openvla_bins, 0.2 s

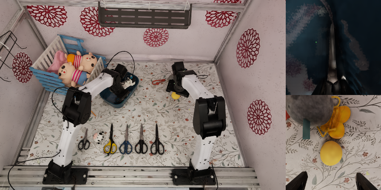R 202 -19 1002, 9 25 96, 94 30 -17, 79. L -117 10 1056, 21 45 87, 68 56 -46, 23. Camera 918, 2 -53 -85

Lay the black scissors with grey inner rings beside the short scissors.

128 128 128 128 128 128 216 127 119 119 134 130 125 0
